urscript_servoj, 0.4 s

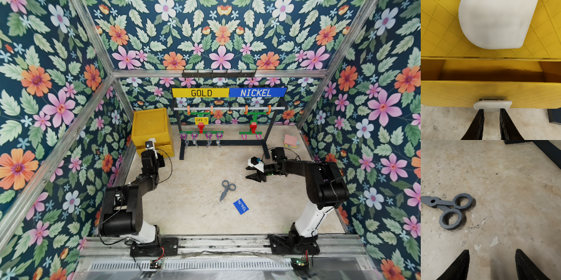R joints 4 104 51 -15 -56 -64, 332 -146 53, 15 83 -54, 98 -19 -2, 52. L joints 5 87 34 26 -5 -4, 415 357 112, 87 18 -46, 20 -98 0, 16. Camera -117 68 886, 63 -1 -77, -1 -100 0
servoj([0.0651, 1.8230, 0.8931, -0.2640, -0.9716, -1.1116]) # right
rq_move(105) # right
servoj([0.0810, 1.5201, 0.5994, 0.4499, -0.0960, -0.0617]) # left
rq_move(209) # left

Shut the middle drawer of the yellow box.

rq_move(102) # right
servoj([0.0923, 1.5819, 0.6627, 0.4653, -0.0864, -0.0569]) # left
